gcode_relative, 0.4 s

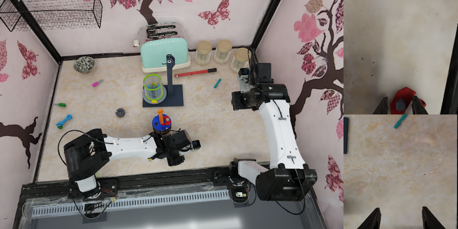R 257 -328 215, 43 0 -90, 2 -100 1, 53. L 111 -75 26, 8 -36 -93, -99 -15 -2, 28. Camera -133 -28 915, 45 -3 -89, -8 -100 -1

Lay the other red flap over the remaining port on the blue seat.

T1 G91 G1 X-0.4 Y0.3 Z-0.2 A0.1 B0.1 C0.1 S53.0
T2 G91 G1 X-0.1 Y-1.4 Z1.4 A-0.3 B-0.2 C-0.3 S0.0
